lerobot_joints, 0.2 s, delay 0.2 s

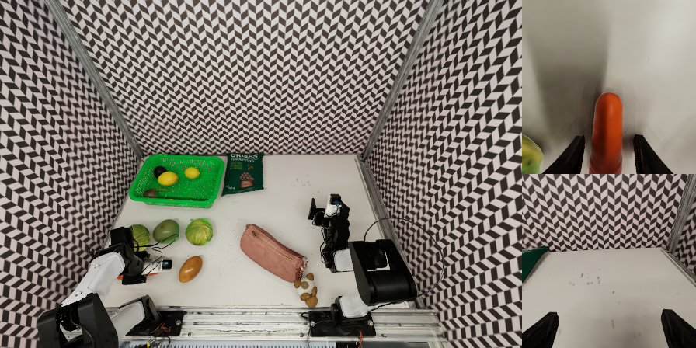R joints 4 88 15 66 6 2, 379 -298 125, 99 -5 -16, -5 -100 -2, 93. L joints 21 63 26 -43 -4 104, 156 377 17, 12 12 -99, -98 -12 -14, 46. Camera -110 -61 890, 64 1 -77, 0 -100 -1
{"right_j1.pos": 3.5, "right_j2.pos": 88.3, "right_j3.pos": 14.6, "right_j4.pos": 65.8, "right_j5.pos": 5.7, "right_j6.pos": 2.3, "right_grip.pos": 100, "left_j1.pos": 20.8, "left_j2.pos": 62.7, "left_j3.pos": 26.1, "left_j4.pos": -43.4, "left_j5.pos": -4.1, "left_j6.pos": 104.2, "left_grip.pos": 49}

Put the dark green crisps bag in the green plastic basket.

{"right_j1.pos": 3.5, "right_j2.pos": 88.3, "right_j3.pos": 14.6, "right_j4.pos": 65.8, "right_j5.pos": 5.7, "right_j6.pos": 2.3, "right_grip.pos": 100, "left_j1.pos": 20.8, "left_j2.pos": 62.4, "left_j3.pos": 26.2, "left_j4.pos": -43.1, "left_j5.pos": -4.3, "left_j6.pos": 104.2, "left_grip.pos": 50}
